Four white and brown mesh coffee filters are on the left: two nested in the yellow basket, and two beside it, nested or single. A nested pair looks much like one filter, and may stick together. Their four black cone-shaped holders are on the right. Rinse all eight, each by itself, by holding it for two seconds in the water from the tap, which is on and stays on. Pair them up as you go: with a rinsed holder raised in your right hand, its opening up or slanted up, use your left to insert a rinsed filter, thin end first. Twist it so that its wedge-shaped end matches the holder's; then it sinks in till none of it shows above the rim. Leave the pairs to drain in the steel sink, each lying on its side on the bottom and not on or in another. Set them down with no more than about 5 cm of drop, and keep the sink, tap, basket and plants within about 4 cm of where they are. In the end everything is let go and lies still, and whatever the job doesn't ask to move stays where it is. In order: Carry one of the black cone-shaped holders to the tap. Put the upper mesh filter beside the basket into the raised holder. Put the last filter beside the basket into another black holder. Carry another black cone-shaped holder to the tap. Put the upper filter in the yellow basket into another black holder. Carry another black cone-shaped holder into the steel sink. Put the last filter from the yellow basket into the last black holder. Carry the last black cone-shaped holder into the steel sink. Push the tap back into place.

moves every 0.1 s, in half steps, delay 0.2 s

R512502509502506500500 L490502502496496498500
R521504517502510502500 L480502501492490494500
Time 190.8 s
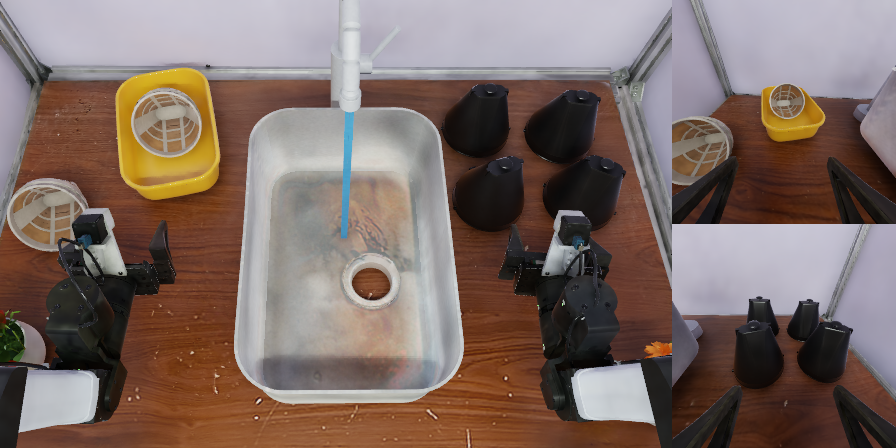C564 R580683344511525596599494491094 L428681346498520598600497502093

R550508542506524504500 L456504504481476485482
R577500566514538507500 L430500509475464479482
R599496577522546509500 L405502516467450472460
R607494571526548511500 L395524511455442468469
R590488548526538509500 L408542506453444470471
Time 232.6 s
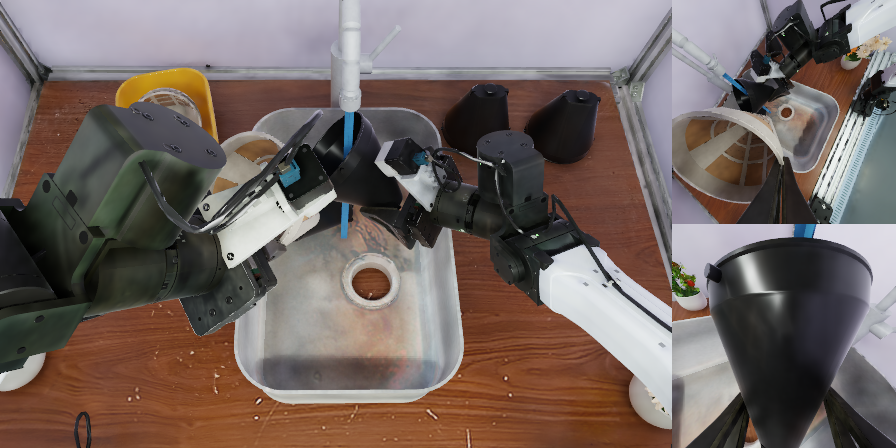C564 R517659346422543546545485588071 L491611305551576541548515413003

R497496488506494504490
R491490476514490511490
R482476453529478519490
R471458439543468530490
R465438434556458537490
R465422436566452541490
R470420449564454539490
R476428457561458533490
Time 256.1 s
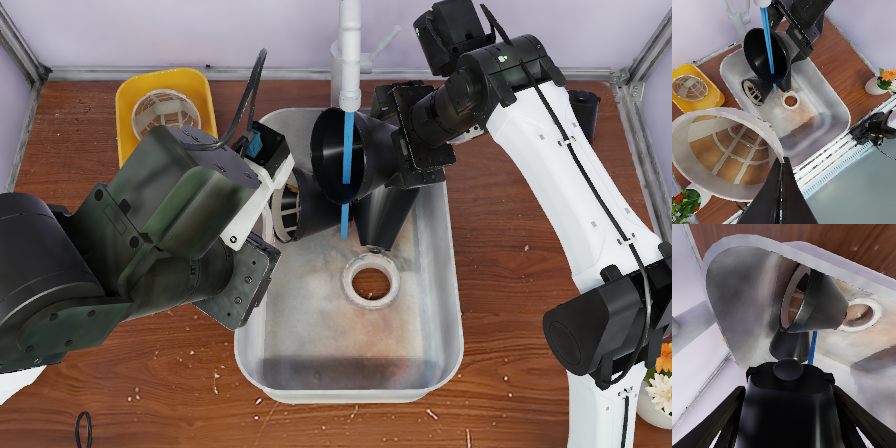C564 R518655359452586516526531409085 L485621307534584543583496444002

R493524474482496499490 L497490484
R493522478484498499490 L497488486
R495518484488498499490 L496490490
R498508490492498500490 L496492492
R500502496 L498494496
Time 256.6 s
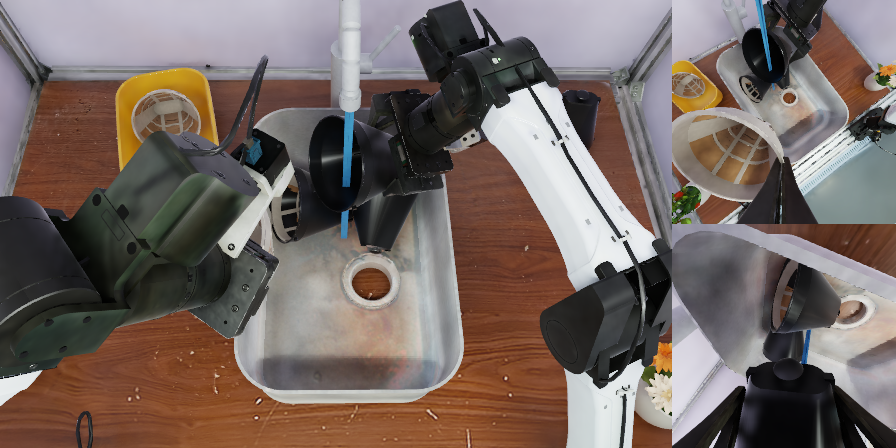C564 R517658356452587509527525407085 L485620304535584542582494443002

hold
R502494502
R502492504 L502504502
R502494504 L502504502
R502494504 L502504502
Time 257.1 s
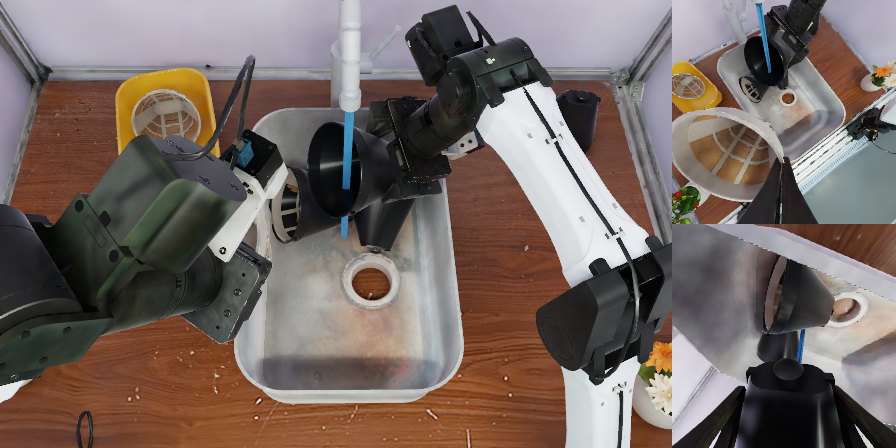C564 R517659355452588507528522407085 L484619304536583543582494443002

L502504502
L502504502
L502504502
R502498496 L502504502
R502496492502498504490 L502504502
R502484466501494514490 L502504502
R499470438503488524490 L502504502
R476442407504476538490 L502502502
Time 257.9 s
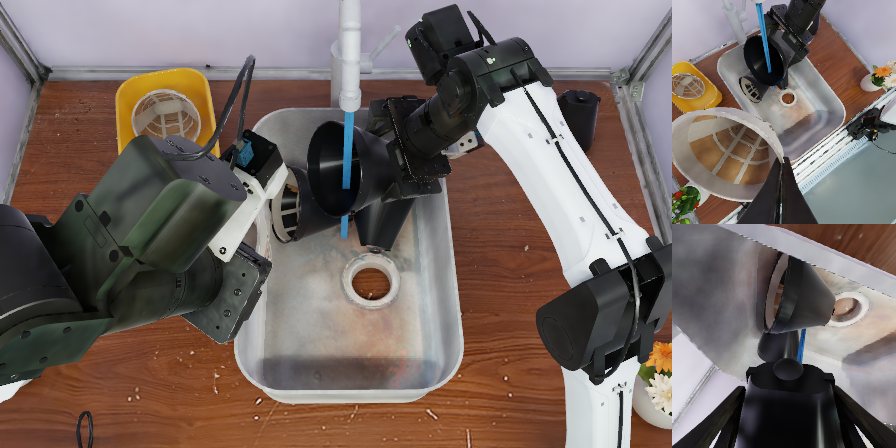C564 R517661352451587503529520406085 L484619304536583542582494443002

R455416396510468552490
R424438402499464556490
R404474407486462553490
R401524429470468545490 L504502504
R414562446460474538490 L506502504
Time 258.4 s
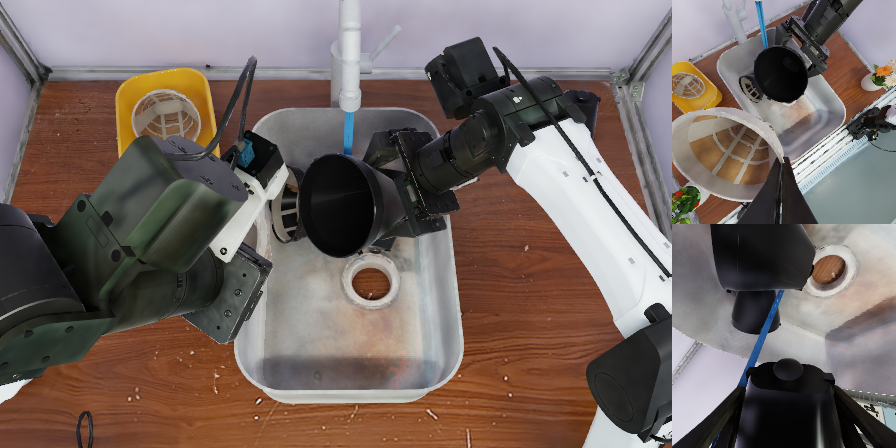C564 R511653336432573493536526410085 L484619304536583542582494443002

R445572469461486528490 L518504509
R469568485467494521490 L530508511
R480532489481498515490 L537510516
R488506491489498514490 L539506518
R492496494494500510490 L523498515
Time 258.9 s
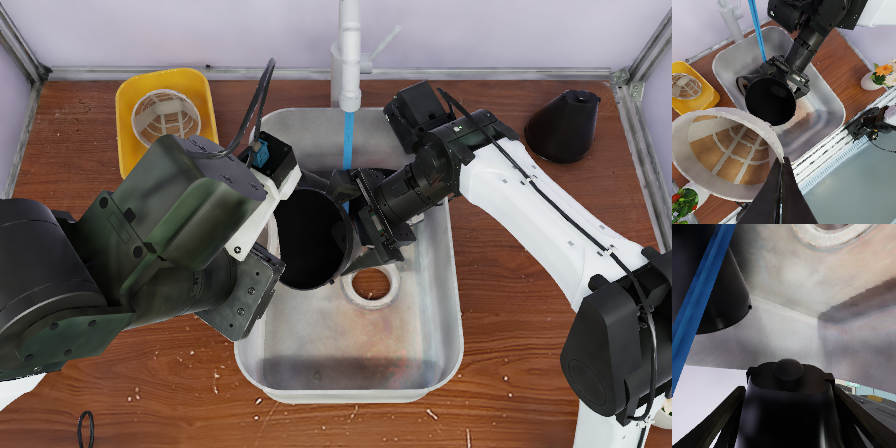C564 R501665330424559473543513411085 L489622305535585540581494442002

R496500492494500506490 L510490510504496496498
R498502492494500504490 L500484508506496496498
R498504492494500504490 L496482506506496496498
R500504492494500502490 L496482506506496496498
R500502494 L496484506504496496498
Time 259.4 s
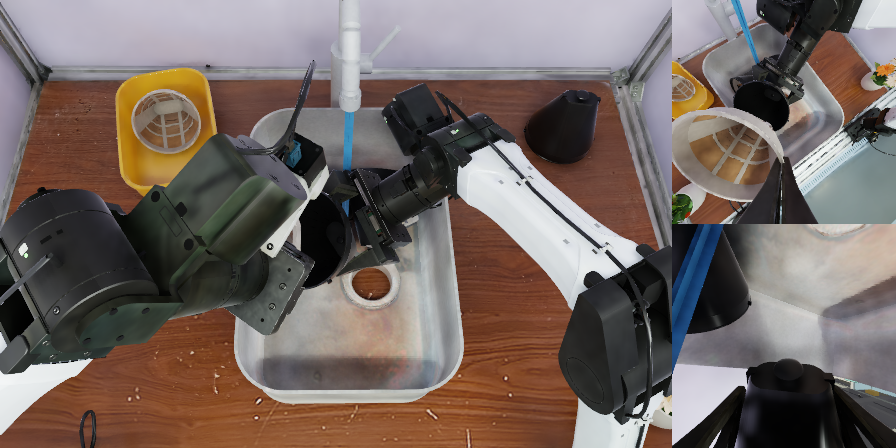C564 R500665330422556472543514411085 L492624306535585540581494442002

L496486504
L498492502
hold
hold
L498504500
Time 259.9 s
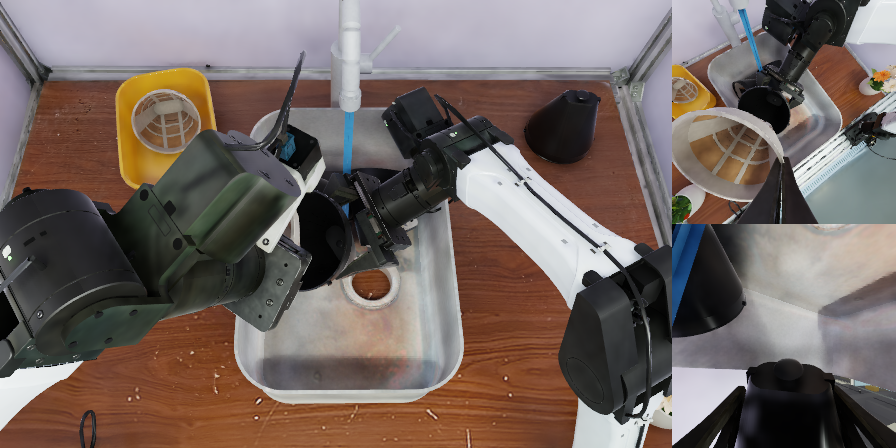C564 R500665329422555471542512410085 L492621307536583542582493443002

L498504500
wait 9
L504512502500502500498
L508524506500502498498
L517546515502502494498
L527550523507504486498
L539550532511504482498
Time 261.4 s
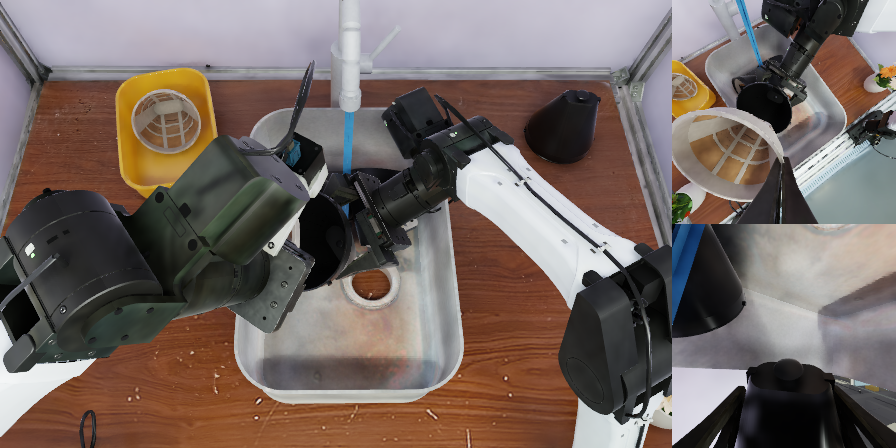C564 R500665329422555471542512410085 L492630307532586539582495444002

L548544540513504481498
L554538543513504481498
L552532542511504482498
L544520536511502484498
L539516530509502486498
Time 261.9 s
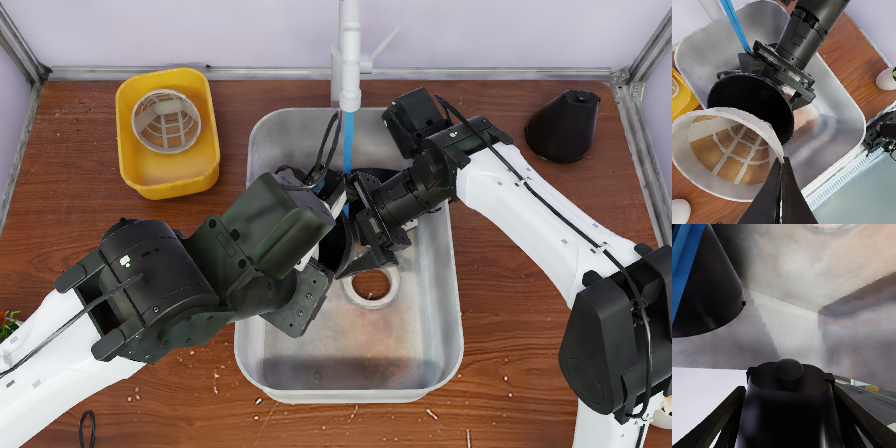C564 R500665329422555471542512410085 L497643311535585540582494443002

L531512523506502490498
L525510519504502492498
L517502513504502494498
L514500509502502494498
L510498506502502494514
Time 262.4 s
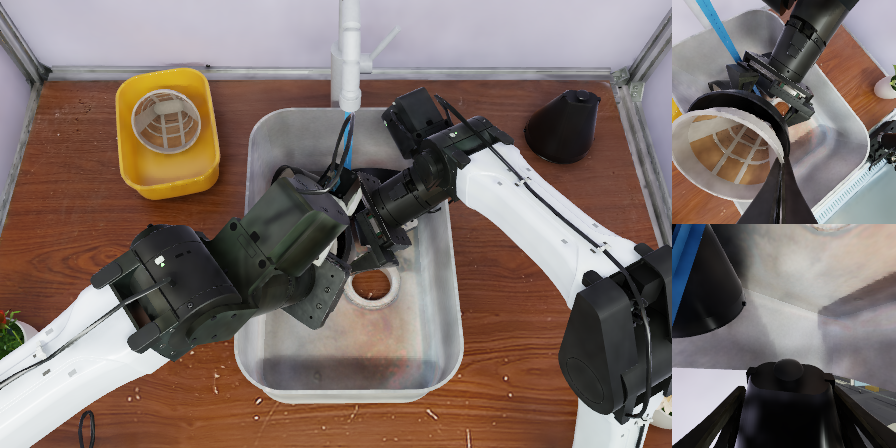C564 R500665329422555471542512410085 L501646315538582543581492442002

L510500506502502496514
L508500506502502496511
L506500504
L506500504
L502500502
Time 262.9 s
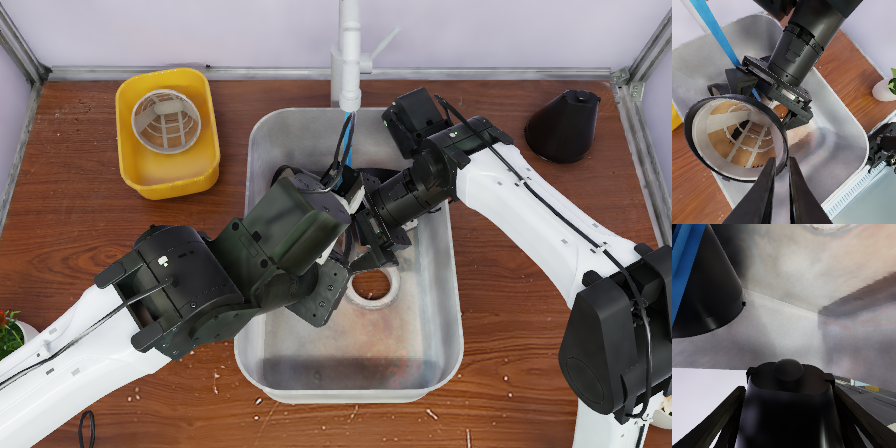C564 R500665329422555471542512410085 L502646315539581543581492442015

hold
hold
L494492496
L490484494
L475456483
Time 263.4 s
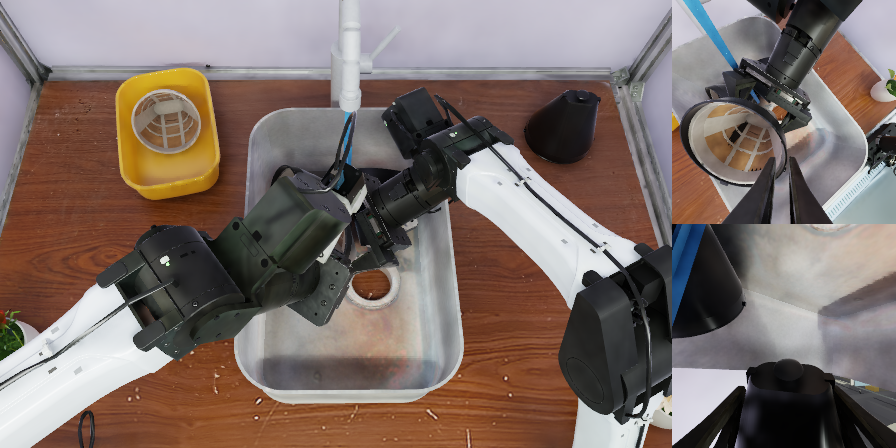C564 R500665329422555471542512410085 L503646315540581543581491441015

L461428470
L454410466
L450408462
L456438466
L465466474
L477490481496500506500
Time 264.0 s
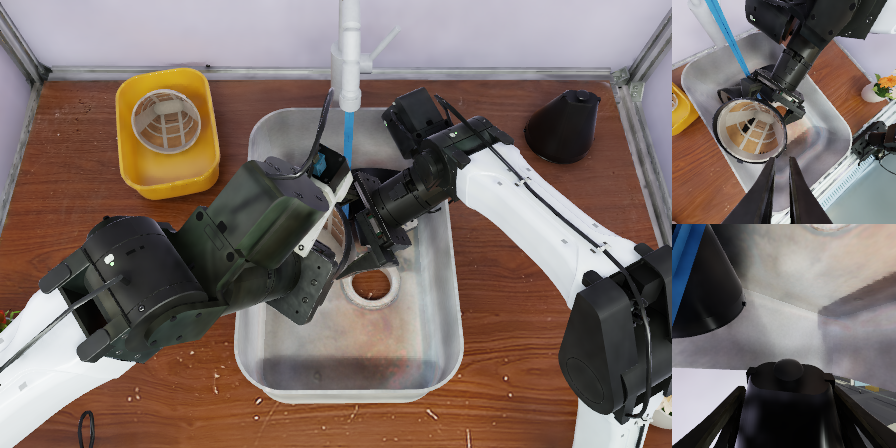C564 R500665329422555471542512410085 L498632312542579544580491441015

L483494487
L486490491
L490486492
L492486494
L494488494
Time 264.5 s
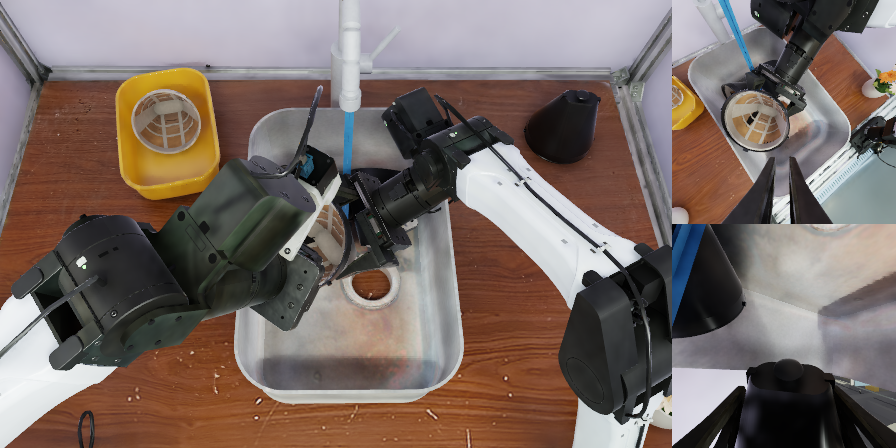C564 R500665329422555471542512410085 L496633310540581543581492441015

L494492496
L496496496
L498494498
L498494498
L500494500
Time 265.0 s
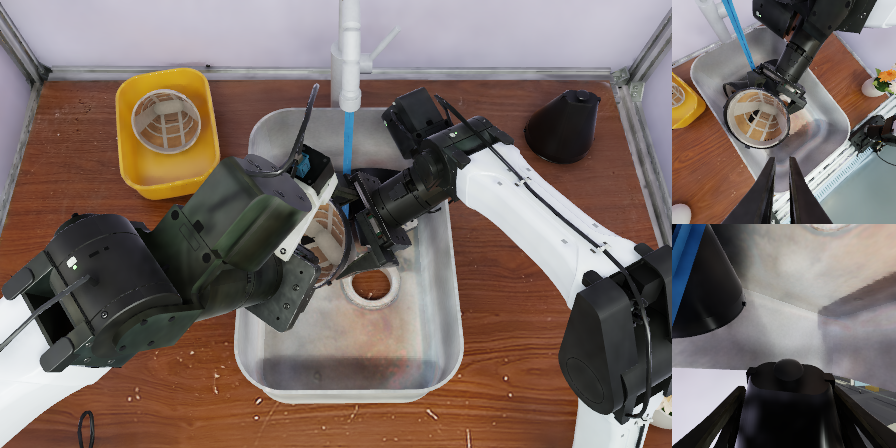C564 R500665329422555471542512410085 L495632310539582542581492442015

hold
hold
hold
hold
R500504496506496498490 L493506512500492498500
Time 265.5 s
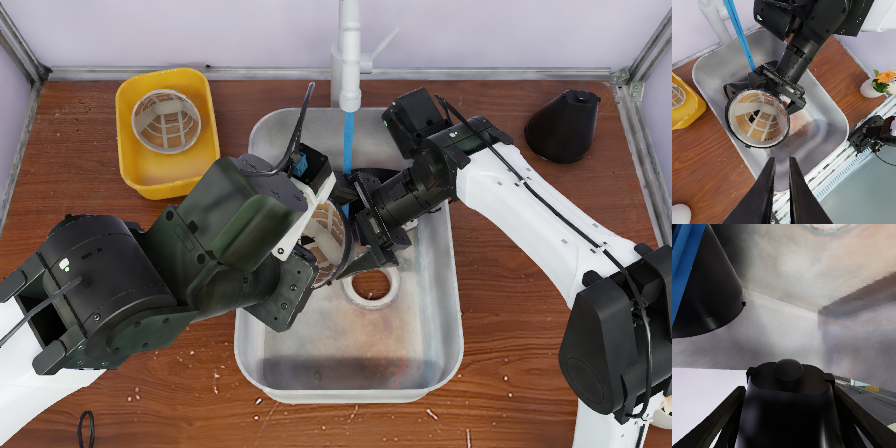C564 R500665329422555471542512410085 L495631310540581543581491441015

R502508492510492496490 L487512523500486498500
R509522480525480489490 L465526554502468494500
R513534469537468484490 L448540582504454492500
R520548453547454476490 L431554609509438488500
R527556445551444470490 L426554625511432484500
R535564446554436466490 L424552633515428483500
R540570448554432464490 L422548637517428481500
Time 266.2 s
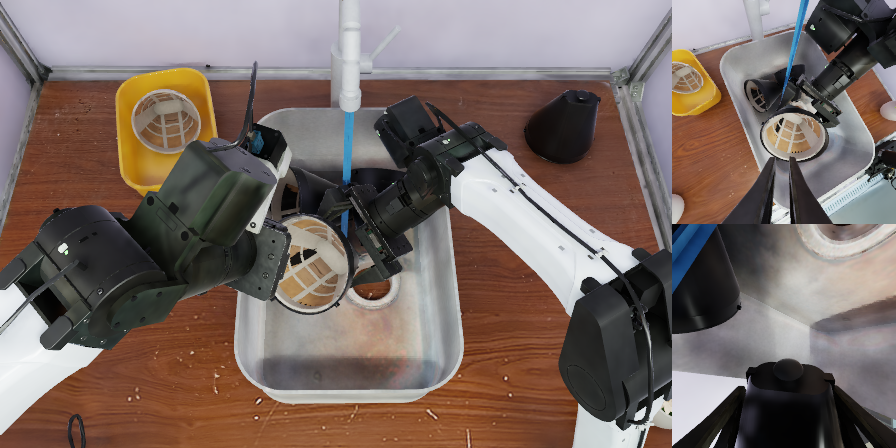C564 R501671323434569469562526426085 L481640325527579555595489470015

R546574452548430460490 L422550639519430479505
R550574456546428458490 L419558640519430481505
R552570464540432458490 L421568641519434483506
R556570469536436458490 L424572639521436483500
R555562477530446459490 L426574639523438483506
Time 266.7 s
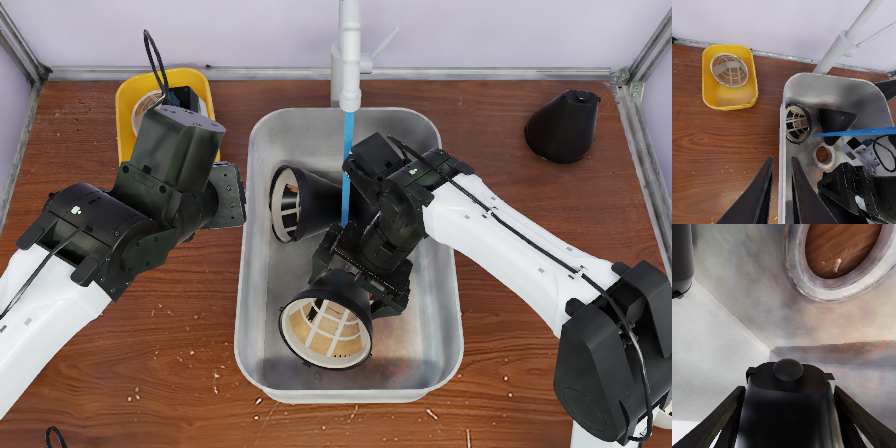C564 R506683314464588470590526466085 L463651349506573568597480512022

R555556483526454463490 L426574639525440483500
R547544490521466469490 L432578639525444485505
R540536494517472475490 L434582637527446485500
R528522499513480483490 L444588638529448487500
R518514503511486488490 L452584640531450487500
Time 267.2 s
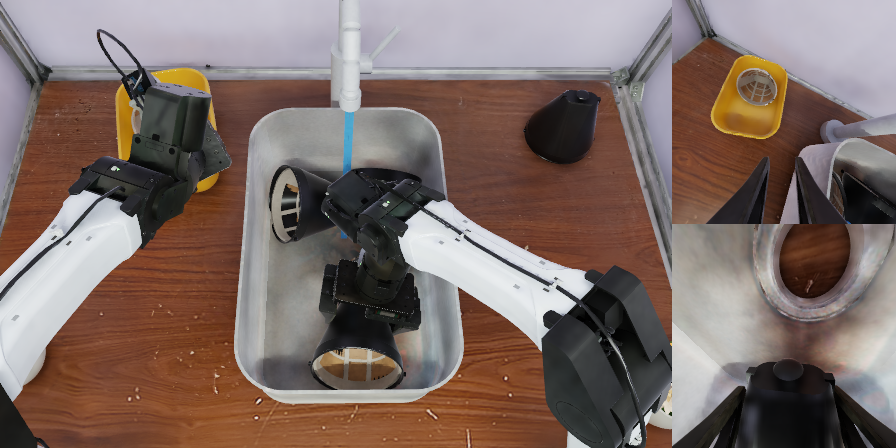C564 R513692310485595474599512488085 L451666371489567574587471540029

R514508501508490492514 L466568631533456489500
R510508498506492492509 L473554619535460490500
R510506498504494492508 L478534587530468493500
R508504498504494494500 L481522563524474495500
R508506498504494494500 L482510535516482497500
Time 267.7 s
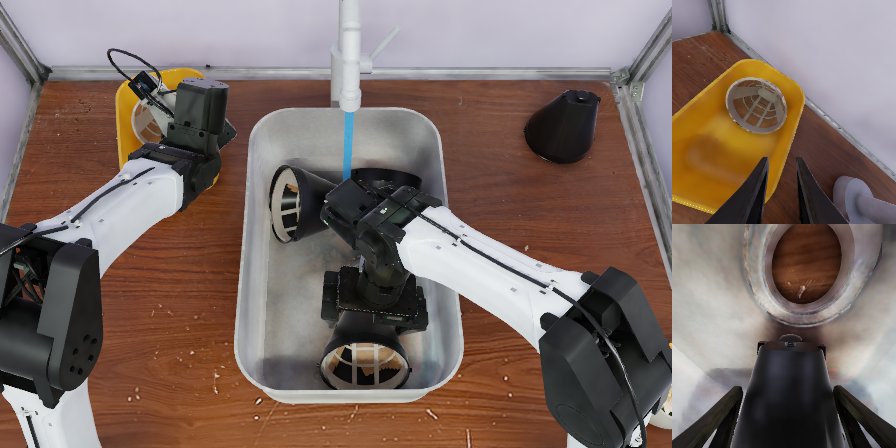C564 R514693310488596476599511493093 L446683394473557577574460555029

R508504498502496494500 L483506521510488498500
R506504498 L485508511506490500500
R504502500 L486514509504492500500
R504502498 L486516507502492502500
R504502498 L488518507502494502500
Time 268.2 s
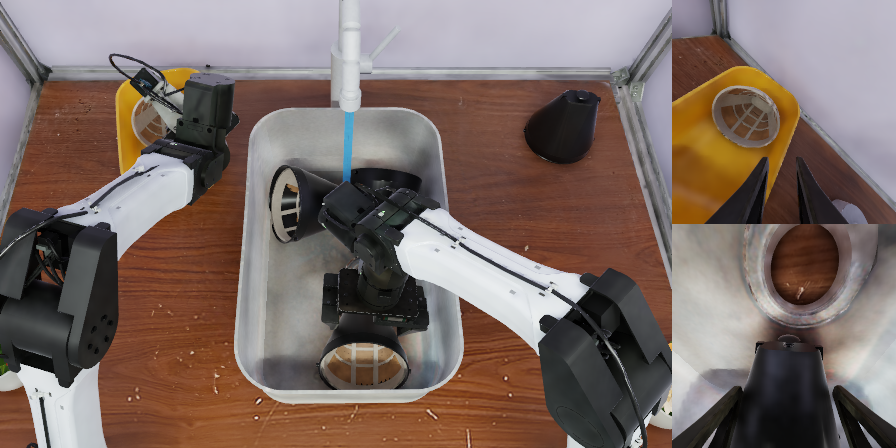C564 R514693310490597478599509495093 L445682397471553579571456555029

R504502498 L488518503
R504502498 L492514502
L496506500
L498504498
L500506498
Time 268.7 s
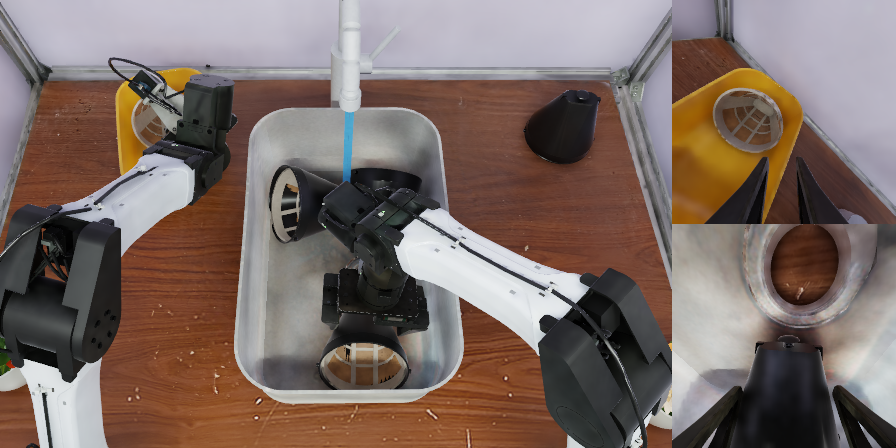C564 R514693310490597478599509495093 L444684398468552579569456557030

L500506498
L500506496
L500506496
L500506496
L500506496
L500506496
L500506496
L500506498
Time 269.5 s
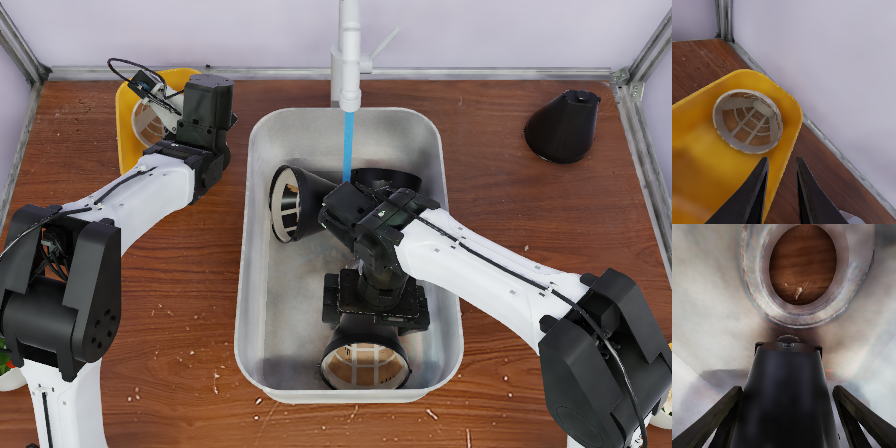C564 R515693310491597478600508495093 L444684398468552579569455557030

L500504498
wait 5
R498494502502498500500 L498506510
R496488504504498502500 L491512518
R491462512510494504500 L482524539
R485436521518490509500 L477526561
R480394537529486513500 L479516571
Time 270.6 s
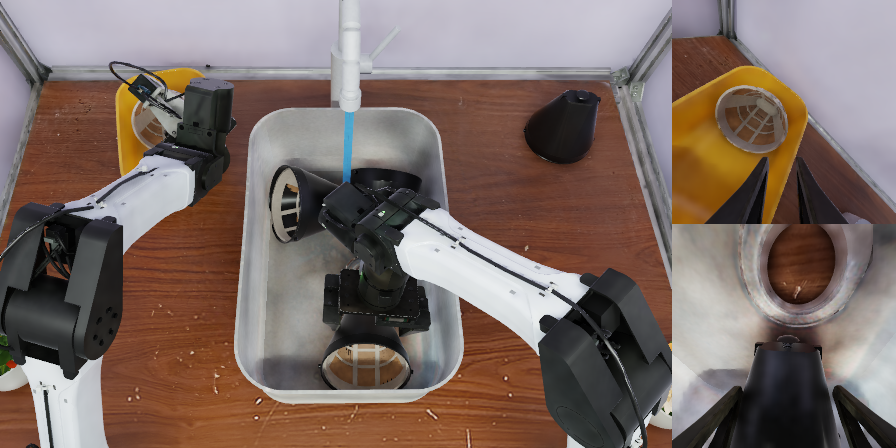C564 R515692310492597478600507496093 L441689400467554577569458559030

R476362549539482522500 L485508569506502498500
R489342562549484526500 L496498554506504498500
R505338566551486526500 L502492544506504498500
R532352578555492525500 L505488526504506498500
R554364593557498527500 L505488520
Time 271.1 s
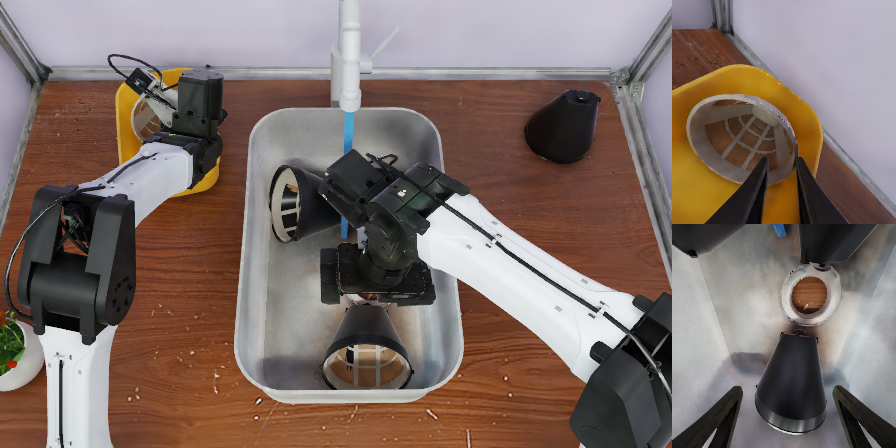C564 R514669317482598499598518508093 L437695409466554577568457559030

R577392606563506525500 L503486514
R587408614569510527500 L505486514
R595444618573514525500 L505486512
R596462629577514524500 L505486512
R596480637581516522500 L504488510504502500470
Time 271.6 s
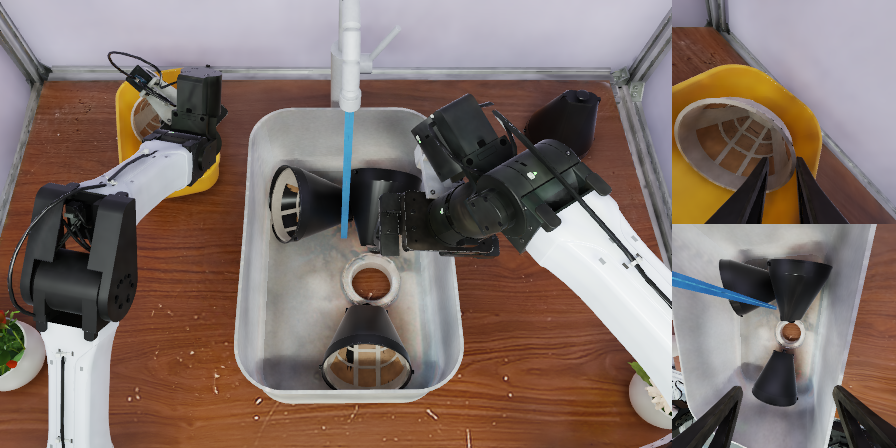C564 R532655330473592527596526508093 L437695410467554578569457559030

R591484644585516518500 L502492506502500500470
R589486644587514514500 L502498502500500500488
R589482644592512510500 L502510496
R591478644594510506500 L505498488
R594474642596510502500 L507486480
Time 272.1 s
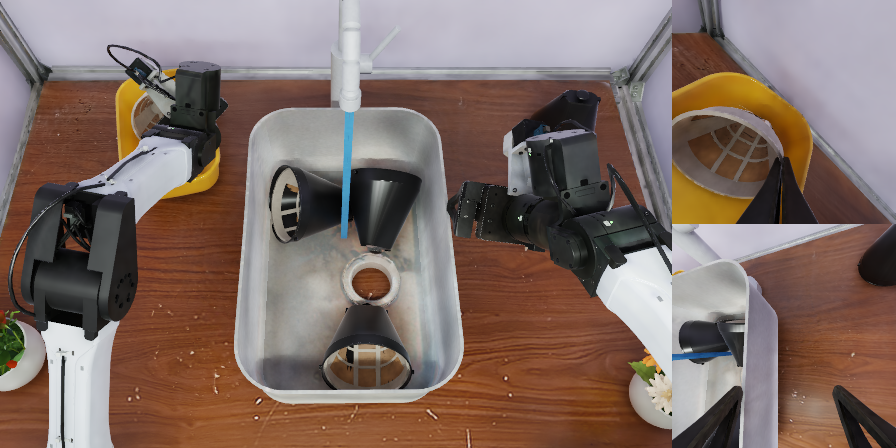C564 R557669346478578558596527500093 L437692412468552579570456557003

R593472644596508496500 L512462461
R596478641592506492500 L517440441
R600476637593506486500 L517414425
R602468633595504480500 L526388423
R604464627595504474500 L525382435510498500498
